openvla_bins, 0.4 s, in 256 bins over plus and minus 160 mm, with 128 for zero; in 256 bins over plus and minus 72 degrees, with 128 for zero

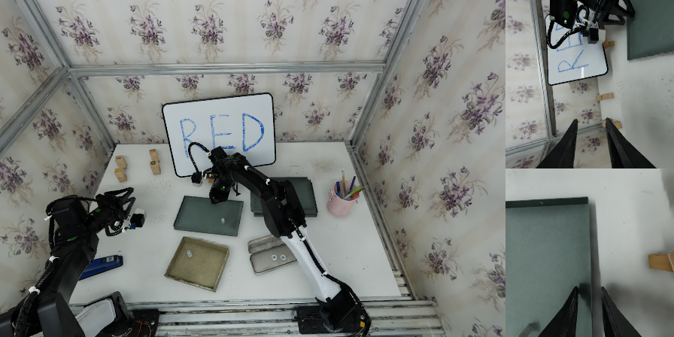R -149 115 1005, -42 56 71, 16 -73 67, 28. L -387 84 811, 39 -49 78, -9 82 56, 34. Camera 863, 0 -65 -76

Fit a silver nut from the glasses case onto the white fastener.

158 121 86 134 130 117 78 128 128 128 128 128 128 94
